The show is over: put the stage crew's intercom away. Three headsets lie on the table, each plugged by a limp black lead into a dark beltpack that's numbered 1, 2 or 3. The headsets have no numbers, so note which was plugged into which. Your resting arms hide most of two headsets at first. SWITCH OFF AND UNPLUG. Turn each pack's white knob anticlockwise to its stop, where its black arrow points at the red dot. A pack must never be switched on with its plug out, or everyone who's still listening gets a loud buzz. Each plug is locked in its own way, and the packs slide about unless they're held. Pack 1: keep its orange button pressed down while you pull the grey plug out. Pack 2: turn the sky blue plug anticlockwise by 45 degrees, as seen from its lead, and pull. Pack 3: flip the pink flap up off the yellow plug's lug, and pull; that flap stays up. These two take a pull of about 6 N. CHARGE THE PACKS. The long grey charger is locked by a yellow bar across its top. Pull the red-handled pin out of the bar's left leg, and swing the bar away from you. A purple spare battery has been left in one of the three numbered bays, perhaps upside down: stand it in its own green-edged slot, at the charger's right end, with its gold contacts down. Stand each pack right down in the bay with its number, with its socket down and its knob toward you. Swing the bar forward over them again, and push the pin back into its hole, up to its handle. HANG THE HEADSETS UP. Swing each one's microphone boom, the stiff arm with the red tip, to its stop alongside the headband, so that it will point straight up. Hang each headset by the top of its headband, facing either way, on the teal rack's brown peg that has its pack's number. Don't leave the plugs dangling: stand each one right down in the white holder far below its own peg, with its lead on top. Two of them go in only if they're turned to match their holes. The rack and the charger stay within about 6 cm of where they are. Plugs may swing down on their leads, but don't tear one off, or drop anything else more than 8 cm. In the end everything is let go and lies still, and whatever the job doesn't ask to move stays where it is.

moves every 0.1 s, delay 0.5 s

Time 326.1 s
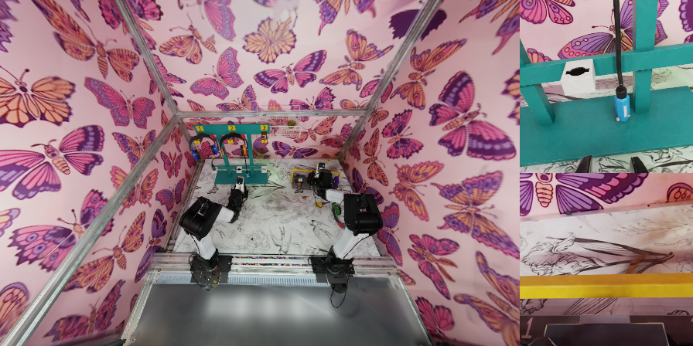C551 R585695400507550586599507489064 L467694385506521598599511492024

R505496504 L509495511505497494500
R505495504 L508493510505498495500
R505495504 L508493509505498495500
R505496504 L508495508505498496500
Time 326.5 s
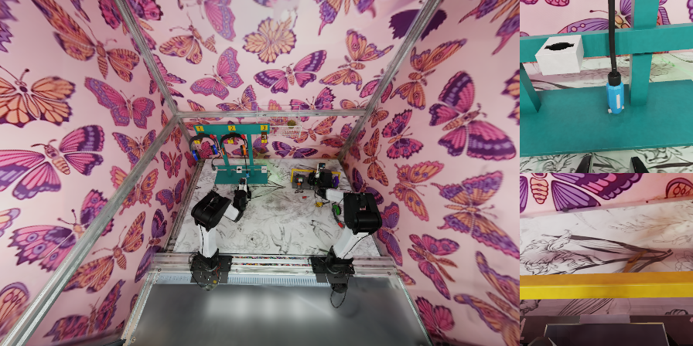C551 R586696400507551586599506488064 L469700389503520598600507495024

R505495504 L508497507505498496500
R505496505 L508496508505498496500
R505496505 L507492507505499496500
R505496504 L507489506505499496500
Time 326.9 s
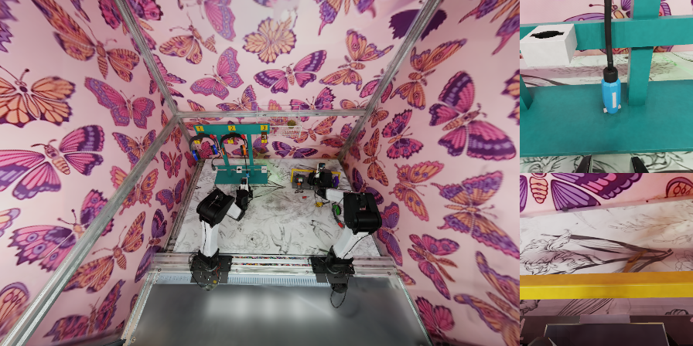C551 R586696400507551585599506488064 L470702391502520598600505497024

R505496504 L506487504505499496500
R505496504 L506488504505499496500
R505496504 L506488504505499497500
R505496504 L506488504505499497500
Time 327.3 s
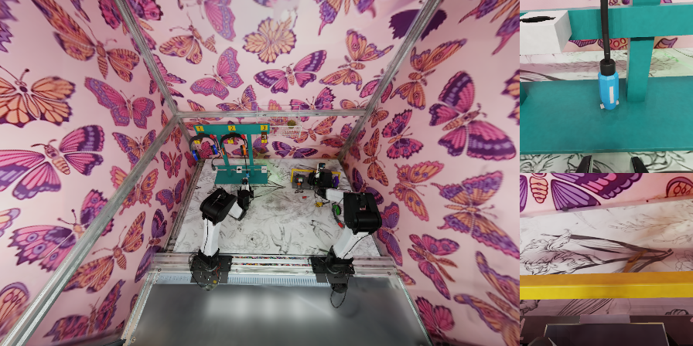C551 R586696401507552585599507488064 L471705392501521598600505498024

R505496504 L505490503504499497500
R505496504 L502494502503499498500
R505496504 L500498501
R505496504
